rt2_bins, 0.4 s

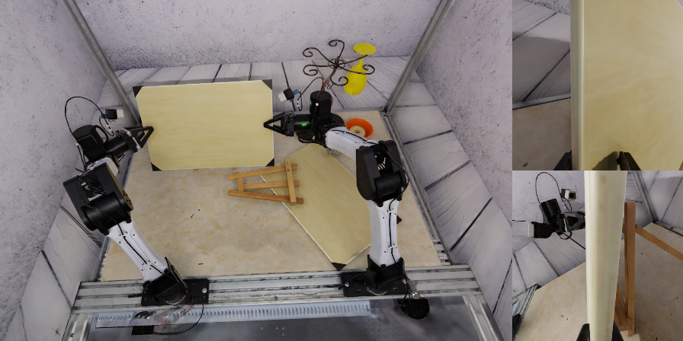R 484 -3 227, 9 99 -9, 85 -12 -51, 10. L 496 414 214, 69 -72 -6, -63 -65 43, 29. Camera -149 44 891, 56 0 -83, -4 -100 -2

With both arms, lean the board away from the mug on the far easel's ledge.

0 142 135 128 128 118 128 255 142 134 128 128 119 129 190
